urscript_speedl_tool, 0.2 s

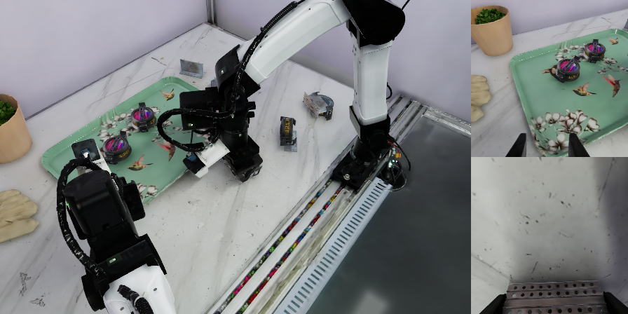R 3 622 526, 2 100 2, -54 -1 84, 75. L -227 492 367, -43 39 82, 89 4 45, 29. Camera 648, 1 75 66, 100 -1 0

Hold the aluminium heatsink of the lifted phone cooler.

speedl(in_tool([-0.006, -0.003, -0.001, -0.04, -0.02, -0.02]), a=5) # right
rq_move(162) # right
speedl(in_tool([0.002, 0.016, 0.032, -0.35, 0.15, 0.15]), a=5) # left
rq_move(172) # left
